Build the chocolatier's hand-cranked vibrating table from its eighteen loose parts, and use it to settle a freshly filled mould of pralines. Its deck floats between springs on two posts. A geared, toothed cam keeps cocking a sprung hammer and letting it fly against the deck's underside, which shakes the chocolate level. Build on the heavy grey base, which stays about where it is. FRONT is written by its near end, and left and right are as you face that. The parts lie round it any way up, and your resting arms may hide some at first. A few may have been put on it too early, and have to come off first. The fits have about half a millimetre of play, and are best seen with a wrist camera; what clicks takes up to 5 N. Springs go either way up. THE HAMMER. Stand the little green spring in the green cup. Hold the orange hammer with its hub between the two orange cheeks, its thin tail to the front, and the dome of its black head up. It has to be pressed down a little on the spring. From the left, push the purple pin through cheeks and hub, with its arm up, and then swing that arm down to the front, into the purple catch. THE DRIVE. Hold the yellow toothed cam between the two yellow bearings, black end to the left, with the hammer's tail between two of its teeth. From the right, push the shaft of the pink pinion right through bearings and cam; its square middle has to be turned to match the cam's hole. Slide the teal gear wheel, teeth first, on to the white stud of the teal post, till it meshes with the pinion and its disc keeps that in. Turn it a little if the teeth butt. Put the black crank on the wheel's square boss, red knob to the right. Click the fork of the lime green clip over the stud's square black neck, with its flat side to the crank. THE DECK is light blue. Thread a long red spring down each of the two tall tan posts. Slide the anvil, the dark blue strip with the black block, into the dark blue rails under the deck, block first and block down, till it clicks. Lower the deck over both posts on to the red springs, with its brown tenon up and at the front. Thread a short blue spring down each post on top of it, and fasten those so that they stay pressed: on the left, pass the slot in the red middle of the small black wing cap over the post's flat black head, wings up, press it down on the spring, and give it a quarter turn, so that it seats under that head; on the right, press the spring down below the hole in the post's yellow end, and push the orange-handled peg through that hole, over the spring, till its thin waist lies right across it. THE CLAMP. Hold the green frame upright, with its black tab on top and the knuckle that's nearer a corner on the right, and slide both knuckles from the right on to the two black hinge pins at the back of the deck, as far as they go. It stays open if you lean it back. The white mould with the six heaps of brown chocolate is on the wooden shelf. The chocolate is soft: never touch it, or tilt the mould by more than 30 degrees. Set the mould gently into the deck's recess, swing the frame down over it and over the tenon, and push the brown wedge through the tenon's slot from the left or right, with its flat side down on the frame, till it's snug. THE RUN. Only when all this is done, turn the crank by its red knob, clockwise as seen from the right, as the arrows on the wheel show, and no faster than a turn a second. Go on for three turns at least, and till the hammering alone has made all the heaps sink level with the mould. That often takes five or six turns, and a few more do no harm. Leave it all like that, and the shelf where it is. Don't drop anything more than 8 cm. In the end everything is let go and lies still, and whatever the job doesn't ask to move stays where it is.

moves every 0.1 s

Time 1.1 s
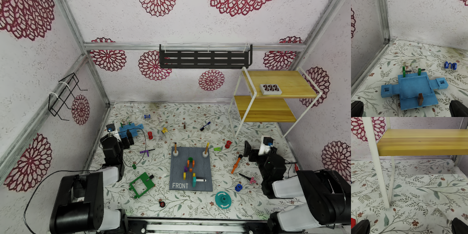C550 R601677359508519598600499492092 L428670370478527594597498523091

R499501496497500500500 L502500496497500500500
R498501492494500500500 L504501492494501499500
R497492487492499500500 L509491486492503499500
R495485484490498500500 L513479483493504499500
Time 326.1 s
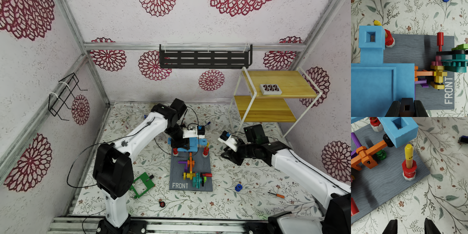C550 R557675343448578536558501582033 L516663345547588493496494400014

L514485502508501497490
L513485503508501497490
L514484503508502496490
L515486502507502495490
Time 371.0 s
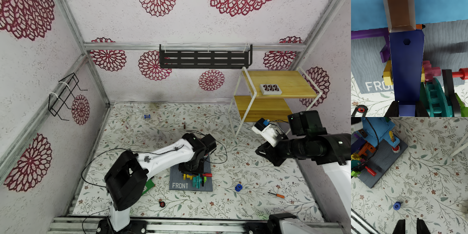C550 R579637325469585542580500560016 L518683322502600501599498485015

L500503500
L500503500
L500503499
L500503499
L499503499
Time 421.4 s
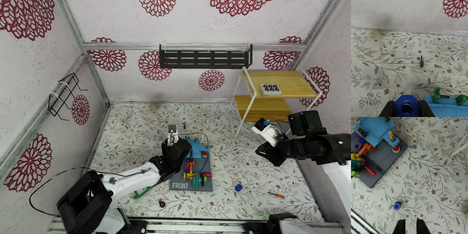C550 R579637325469585542580500560016 L500662357502538593600496499024

L506471501519505500490
L504476502515503498490
L503480503512501496490
L503483503510500496490
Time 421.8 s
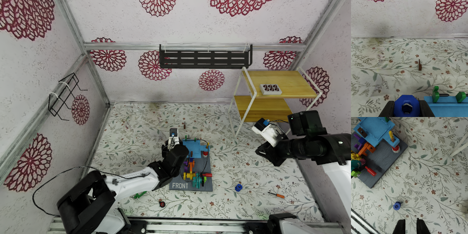C550 R579637325469585542580500560016 L500663357506531595600499495024

L503486503508500496490
L502488503507500496490
L502486503507499496490
L502487503506499496490
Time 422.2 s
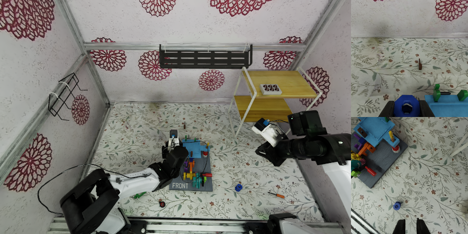C550 R579637325469585542580500560016 L500665357506530595600499494024

L502488503506499496490
L502489502506499497490
L501489501505499497490
L500488502505499498490
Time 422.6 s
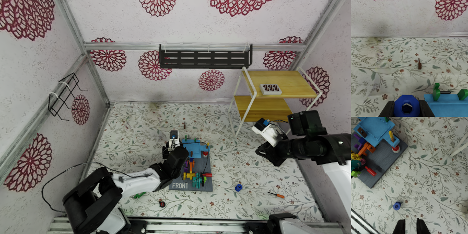C550 R579637325469585542580500560016 L501666357506530595600499494024

L500486502505499497490
L500486502505499497490
L500486502505499498490
L500486502505499498490
L500487502505499498490
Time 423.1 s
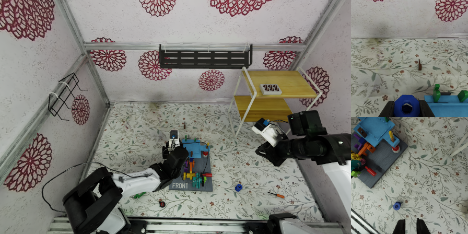C550 R579637325469585542580500560016 L501665357505529596600499495024

L500489501504500498490
L501491500503500498490
L501493500
L501494500
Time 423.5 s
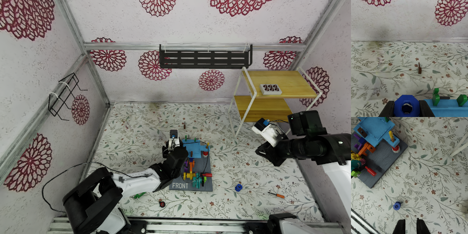C550 R579637325469585542580500560016 L501664357505526596600498495024

L500496500
L500496500
L500497500
L500498500
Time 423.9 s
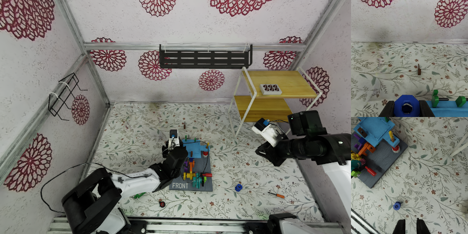C550 R579637325469585542580500560016 L501663357506526597600497495024

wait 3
L500501499
L501502498499501500490
L500502498
L500503498
L501504498
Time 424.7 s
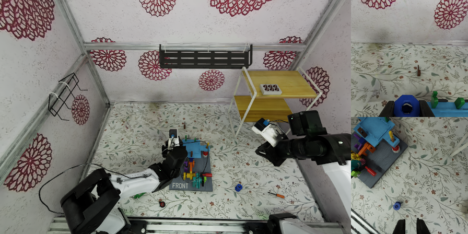C550 R579637325469585542580500560016 L501662357506525597600497495024

L501505498
L501505498
L501505498
L501505498
L501504499
L501503499
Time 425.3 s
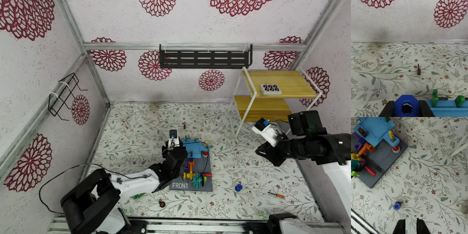C550 R579637325469585542580500560016 L501663357506526597600497495024

L500502499
hold
hold
hold
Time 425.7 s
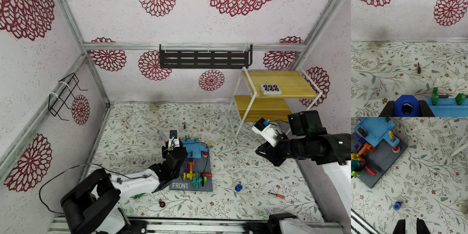C550 R579637325469585542580500560016 L501664357506527596600498494024

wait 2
L500500501
L500501501
L500502501
L500503500
L500503501
L501503501
L502503502
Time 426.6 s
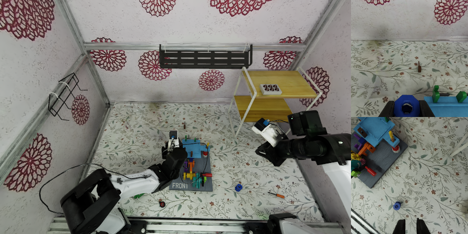C550 R579637325469585542580500560016 L500664356506527596600498494024

L502503502
L502504502
L501506502
L502507502
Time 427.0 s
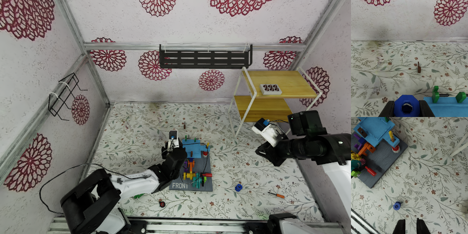C550 R579637325469585542580500560016 L500664356506526596600497494024

L502508502
L502510502
L502513502
L502512502
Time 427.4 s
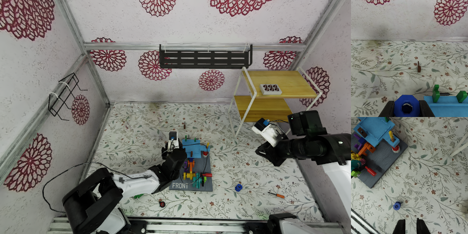C550 R579637325469585542580500560016 L500665356507526596600497494024

L502513502
L501515501
L501516501
L501516501
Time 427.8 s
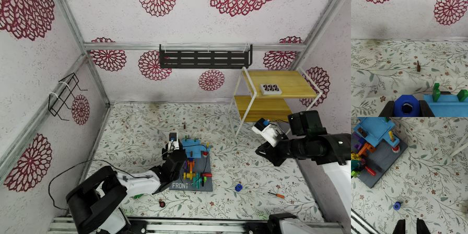C550 R579637325469585542580500560016 L501667357507525596600496494024

L501517501
L501516501
L501516501
L501514502
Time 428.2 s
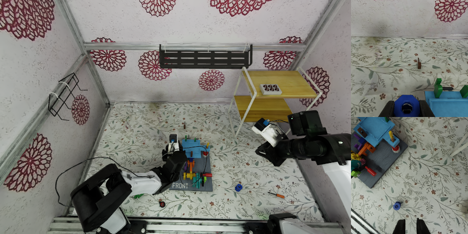C550 R579637325469585542580500560016 L501670357507526596600497494024

L501514501
L501516501
L500517501
L500516501
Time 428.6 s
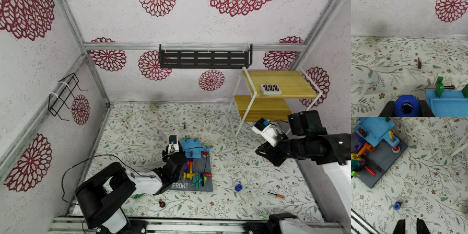C550 R579637325469585542580500560016 L501672357506525597600496494024

L501513501
L501509501
L501508501
L501508501
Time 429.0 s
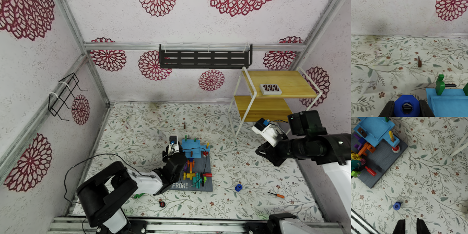C550 R579637325469585542580500560016 L501673357506526596600496494024

L501508500
L501507500
L500503500
hold
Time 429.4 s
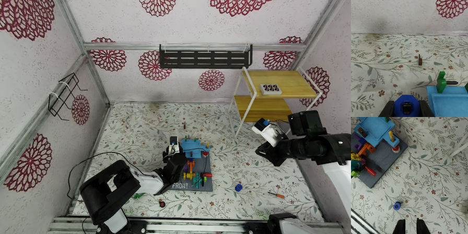C550 R579637325469585542580500560016 L501675357506526596600497494024

hold
hold
L500501500500499500514
L500501500500499500509
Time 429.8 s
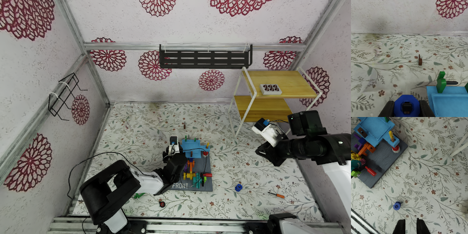C550 R579637325469585542580500560016 L501675357506526596600497494029

L500501500500499500508
hold
L499498501
L499498501
L499498501
L499498501
L499498501
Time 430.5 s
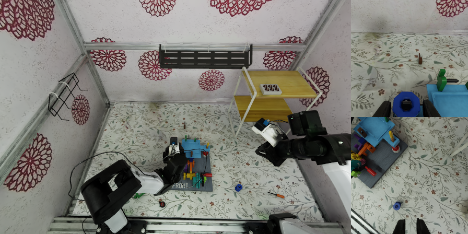C550 R579637325469585542580500560016 L501676357506526596600497495033

L500498501
L500498501
L501498501
L501498501
hold
L501498501
hold
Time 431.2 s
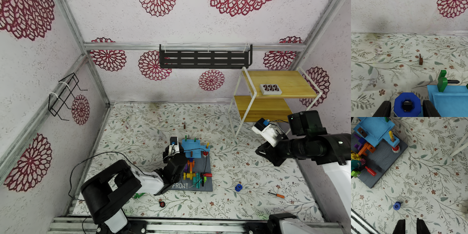C550 R579637325469585542580500560016 L501675357505526596600497495033

hold
hold
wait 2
L498501493499500502500
L495501486498499503500
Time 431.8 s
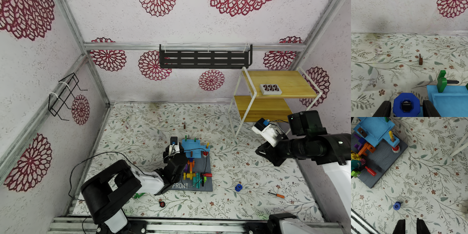C550 R579637325469585542580500560016 L501676356505527596600498495033

L494502476495500504500
L492501468494501504500
L488507461489503504500
L486515457484505505500
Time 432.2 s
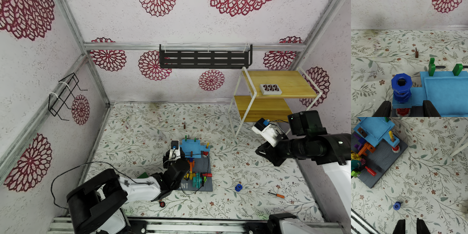C550 R579637325469585542580500560016 L502673347509531595600499491033

L482523455479506507500
L481530452475507509500
L483532462478506509500
L482535460477506510514
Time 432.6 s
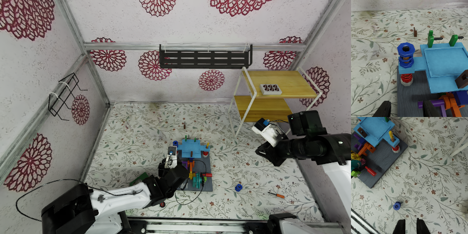C550 R579637325469585542580500560016 L498676336512547587599501486036

L482533457475507509514
L485525464480506507508
L484522462479505506500
L484522459477506506500
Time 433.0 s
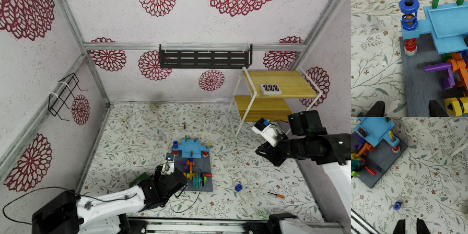C550 R579637325469585542580500560016 L494682326513563576598505480046

L488517465481505505500
L487516463480505505500
L486517459478506506500
L488515465481505505500
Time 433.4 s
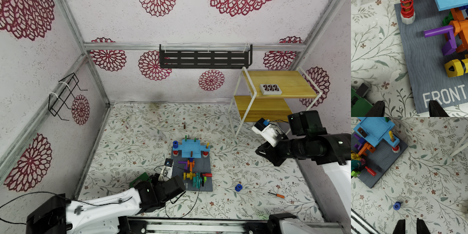C550 R579637325469585542580500560016 L491686316513576563596506473046

L486514462480505504500
L486515459478505505500
L488512465482504504500
L489511466482504504500
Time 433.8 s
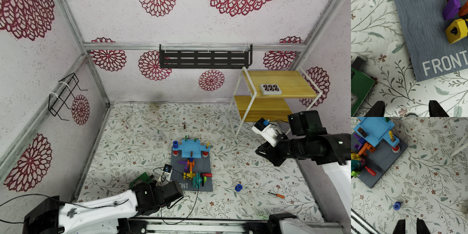C550 R579637325469585542580500560016 L488689307512586549595505468046

L489510468483504503500
L490509469484504503500
L492507474487503502500
L493506477488503502500
